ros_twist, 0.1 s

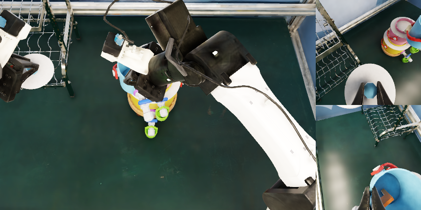R 319 26 313, 22 63 -75, 96 -29 4, 5. L 338 231 339, 62 -43 -66, -61 -79 -5, 19. Camera -4 4 866, 43 -6 -90, -3 -100 5

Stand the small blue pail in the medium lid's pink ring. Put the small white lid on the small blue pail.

right_twist: {linear: {x: 0.063, y: -0.029, z: 0.003}, angular: {x: -0.02, y: -0.04, z: -0.24}}
right_gripper: {position: 0.000}
left_twist: {linear: {x: 0.000, y: 0.000, z: 0.000}, angular: {x: 0.02, y: -0.01, z: 0.03}}
left_gripper: {position: 0.007}
